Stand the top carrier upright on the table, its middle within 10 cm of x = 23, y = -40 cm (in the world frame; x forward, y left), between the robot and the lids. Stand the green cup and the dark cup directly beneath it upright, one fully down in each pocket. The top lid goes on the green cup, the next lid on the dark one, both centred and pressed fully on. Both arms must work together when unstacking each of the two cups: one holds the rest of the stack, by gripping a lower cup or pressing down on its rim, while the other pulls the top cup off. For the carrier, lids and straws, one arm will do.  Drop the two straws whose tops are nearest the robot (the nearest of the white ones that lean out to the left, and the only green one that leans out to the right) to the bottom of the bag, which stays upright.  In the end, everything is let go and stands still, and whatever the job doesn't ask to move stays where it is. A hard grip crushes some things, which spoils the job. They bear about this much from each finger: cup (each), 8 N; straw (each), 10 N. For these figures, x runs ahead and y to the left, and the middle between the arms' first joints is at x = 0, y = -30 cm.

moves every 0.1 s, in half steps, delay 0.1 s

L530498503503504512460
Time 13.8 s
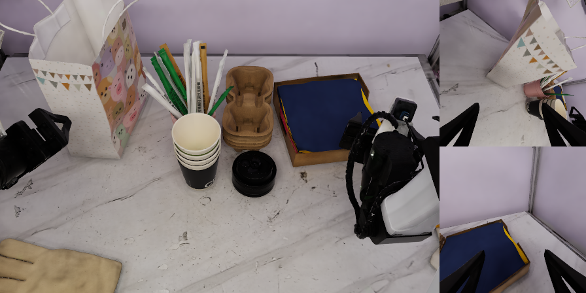C552 R577649380535514593594502465093 L425631359517553583582445518093

L558496507503508524460
L558496507503508526469
L551486516508502532490
L547472522514498535495
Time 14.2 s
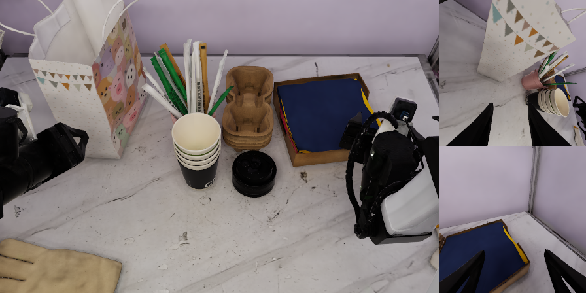C552 R577649380535514593594502465093 L436634358519557580588454512044

L541466522516498533500
L547466522518500535500
L547466524518500537500
L541466526518498531500
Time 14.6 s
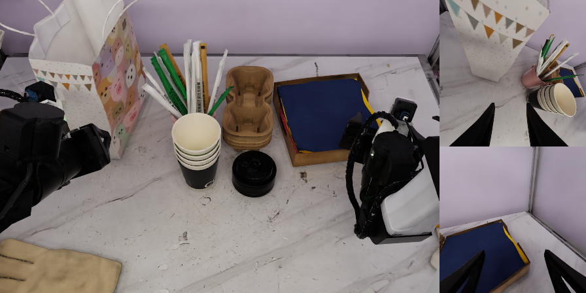C552 R577649380535514593594502465093 L447634359514558580595469505044

L551466526518502533500
L553466523518500535500
L545466524518500531500
L553468521516502533500
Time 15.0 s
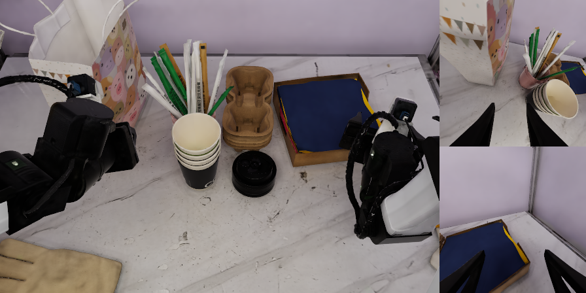C552 R577649380535514593594502465093 L459632361511557582599485498044

L555470521516502535500
L547470520514500531500
L555478515512504535500
L553480513512504539500
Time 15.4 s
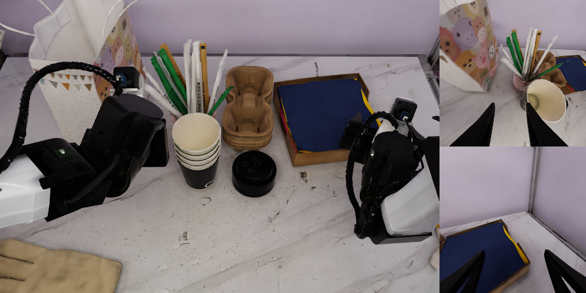C552 R577649380535514593594502465093 L469630363507554584600498493044

L545482514512502535500
L553484511510504538500
L555484513510504542500
L549484514510502536500
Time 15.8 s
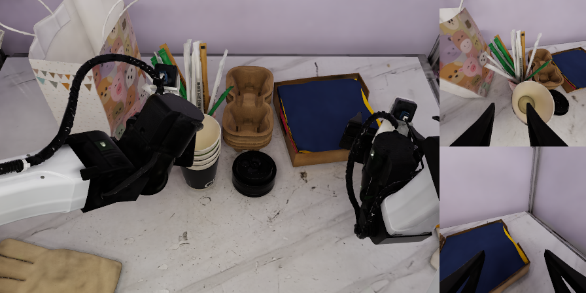C552 R577649380535514593594502465093 L480629365503551586598514488044

L551488510510504538500
L543490510508504538500
L547486512510504538500
L530490509507502530500
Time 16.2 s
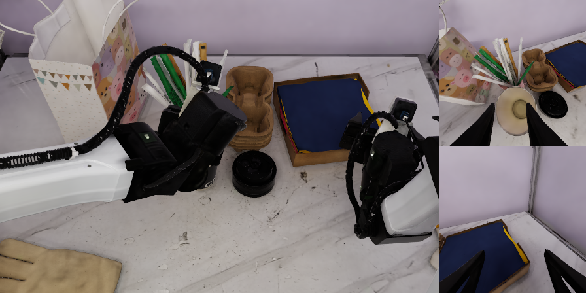C552 R577649380535514593594502465093 L489628366501549587595527484044

L520492505507500528500
L516492505505500526500
L520490507505500524500
L520492505505500522500
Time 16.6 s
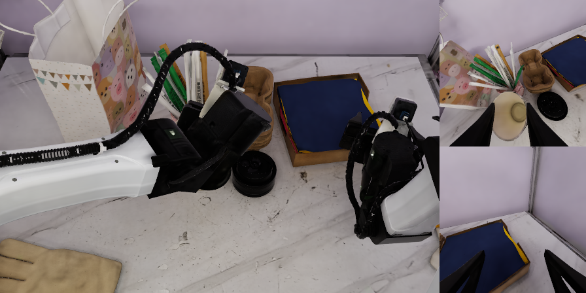C552 R577649380535514593594502465093 L495627367499547588591537481044

L514496503505498520500
L512496503505498518500
L512496503505498518500
L512494505505500518500
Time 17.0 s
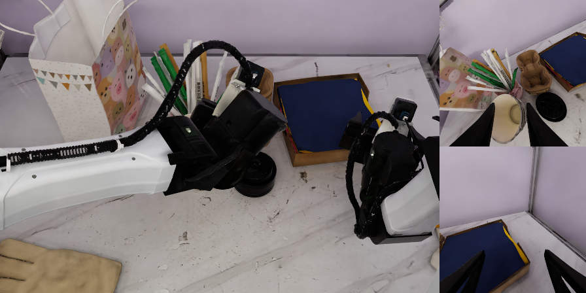C552 R577649380535514593594502465093 L498627367497547588588543480044

L512494503505500516500
L506496504505498514500
L500496502504498510500
L498496502504496508500
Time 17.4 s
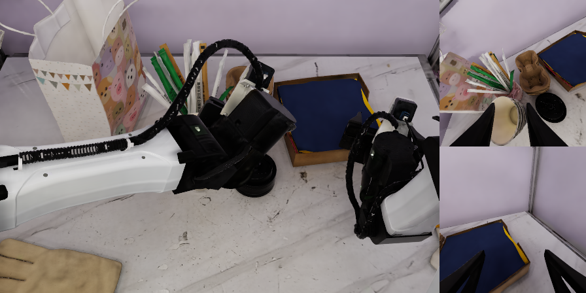C552 R577649380535514593594502465093 L500627368497546589587546479044

L496496502504496508500
L496496502504496508500
L498496502504496508500
L498498502502498506500
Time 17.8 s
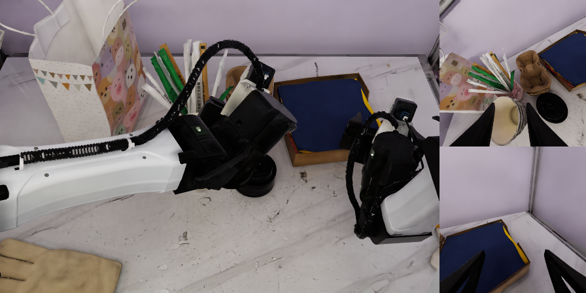C552 R577649380535514593594502465093 L500627368495545589586547481044

hold
hold
hold
hold
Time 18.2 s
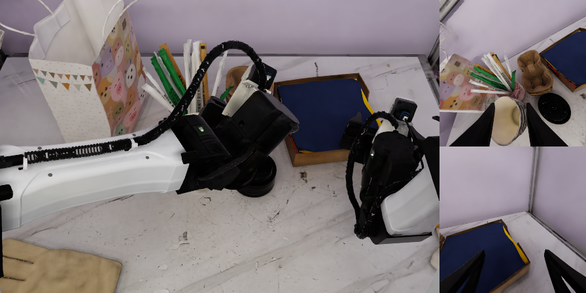C552 R577649380535514593594502465093 L499627368494544589585549481044

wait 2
L501506516486496503500
L501510530470494505500
L500518542458492508500
L486534541448490510500
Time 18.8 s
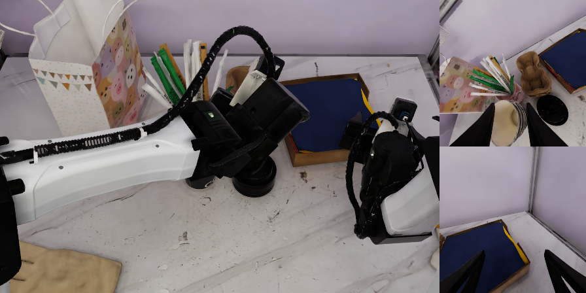C552 R577649380535514593594502465093 L503624372492550586585548480044

L476556539445490515500
L474570535443492515500
L475566513453494514500
L472566505464498510500
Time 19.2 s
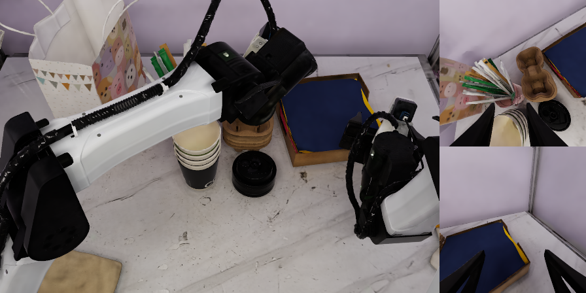C552 R577649380535514593594502465093 L502628383485565574584548475044

L474558501476500507500
L482548509484500503500
L490538508488500501500
L491536514492500498500
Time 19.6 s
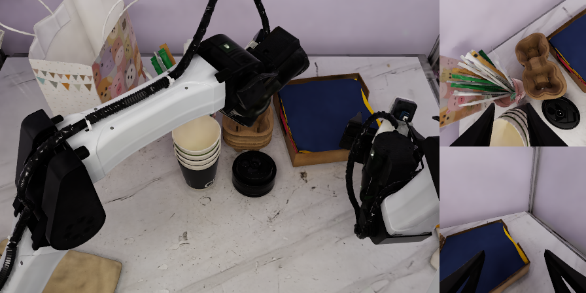C552 R577649380535514593594502465093 L499633383482570569583549472044

L493538514494500498500
L495536516494502498500
L497532516494502498500
L499528518496500496500
